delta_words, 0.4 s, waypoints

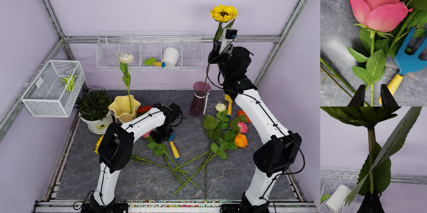R 235 409 694, -15 -14 98, 99 5 16, 4. L 0 810 451, -8 100 6, 76 2 65, 20. Camera 889, 0 77 64, 100 0 0

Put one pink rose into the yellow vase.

R right 6 down 50 away 11 tipnear 2 cw 3 tipleft 3 close 4 L left 22 down 2 away 18 tipaway 5 cw 2 tipleft 4 close 1
